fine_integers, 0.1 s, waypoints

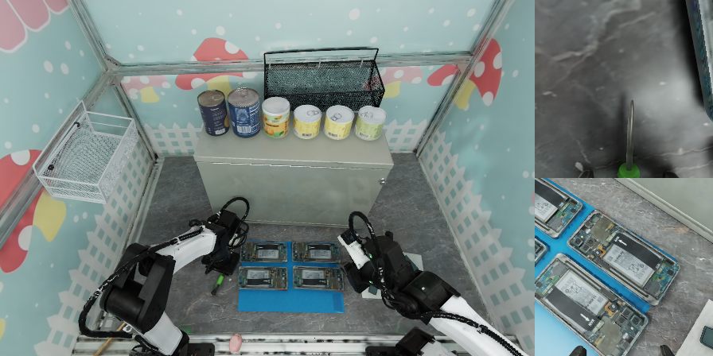R 213 -159 155, 55 37 -75, 56 -83 0, 40. L 246 202 14, 0 0 -100, -35 -94 0, 36. Camera -91 35 908, 62 3 -78, 2 -100 -3
21342,-15916,15475,-26347,-8131,-10081,3999,24581,20210,1403,30917,-5546,-12,3574

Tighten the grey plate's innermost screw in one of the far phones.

21351,-15913,15413,-26395,-7948,-10110,3980,24526,20237,1236,30972,-5549,-27,0
